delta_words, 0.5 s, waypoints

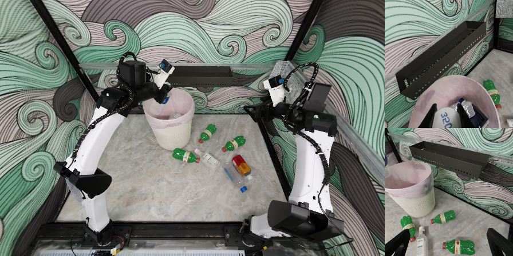R 246 383 450, -53 35 77, 82 0 57, 94. L -100 358 537, 48 34 81, 73 36 -58, 28. Camera 801, 0 76 65, 100 0 0

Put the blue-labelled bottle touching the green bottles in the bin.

R right 0 tipaway 0 L left 18 down 123 away 86 tipnear 14 ccw 14 tipright 5 close 4
